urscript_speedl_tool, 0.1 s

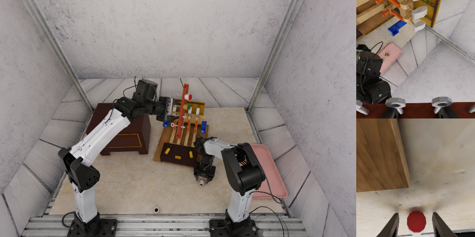R 119 863 343, -9 95 -30, 95 -1 -32, 45. L -3 528 520, 78 51 36, 15 -71 69, 49. Camera 881, -1 74 67, 100 1 0

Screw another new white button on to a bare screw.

speedl(in_tool([0.001, -0.004, -0.004, 0.03, 0.00, 0.03]), a=5) # right
rq_move(159) # right
speedl(in_tool([0.000, 0.000, 0.000, 0.00, 0.00, 0.00]), a=5) # left
rq_move(133) # left
